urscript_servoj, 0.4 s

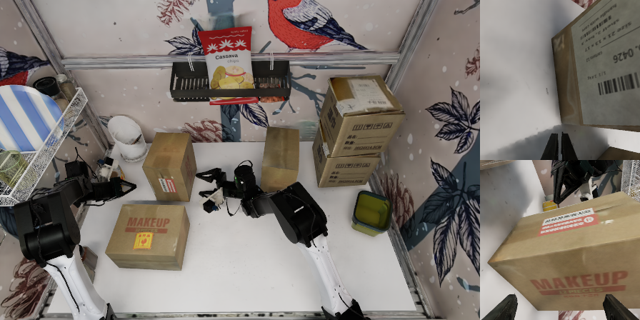R joints 30 138 81 47 -42 -83, 464 86 100, 31 94 -13, 29 3 96, 76. L joints 21 123 84 -28 53 10, 479 343 82, 50 -66 -56, -22 -72 66, 0. Camera -116 -43 909, 65 -2 -76, -4 -100 -1
servoj([0.5213, 2.4046, 1.4082, 0.8236, -0.7263, -1.4436]) # right
rq_move(40) # right
servoj([0.3606, 2.1466, 1.4714, -0.4842, 0.9272, 0.1670]) # left
rq_move(255) # left

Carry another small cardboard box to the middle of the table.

servoj([0.5157, 2.5518, 1.6440, 0.8558, -0.6747, -1.5297]) # right
rq_move(37) # right
servoj([0.2643, 2.2821, 1.7613, -0.5364, 1.0445, -0.0462]) # left
